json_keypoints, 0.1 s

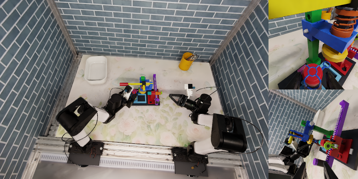R 312 -183 154, 46 88 -9, 35 -27 -90, 31. L 336 55 111, 77 -58 -26, -60 -80 0, 45. Camera -107 35 911, 51 2 -86, 7 -100 2
{"right": {"points": [256.7, -289.0, 164.4, 303.0, -176.1, 176.5, 320.7, -189.9, 130.9]}, "left": {"points": [243.1, 124.8, 142.1, 315.9, 28.7, 111.1, 355.4, 81.0, 111.1]}}

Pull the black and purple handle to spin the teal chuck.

{"right": {"points": [263.1, -289.2, 162.7, 295.6, -171.0, 168.5, 318.3, -186.1, 125.7]}, "left": {"points": [239.7, 127.6, 145.2, 313.4, 31.6, 115.9, 352.8, 84.6, 115.8]}}
